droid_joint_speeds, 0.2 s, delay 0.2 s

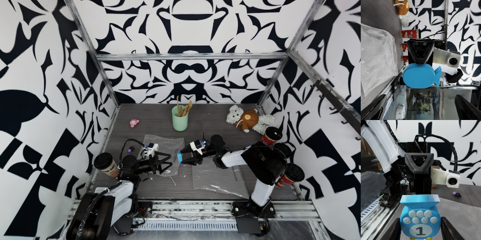R joints 38 105 39 65 -67 -1, 206 53 180, -25 97 0, 97 25 2, 47. L joints -8 62 4 60 67 -90, 188 118 180, 25 -97 1, -1 0 100, 88. Camera -127 59 895, 62 0 -78, 0 -100 0

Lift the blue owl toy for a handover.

[0.00, 0.01, 0.01, 0.02, -0.03, 0.02, 0.59, -0.22, 0.16, 0.07, 0.13, -0.31, 0.04, 0.00]
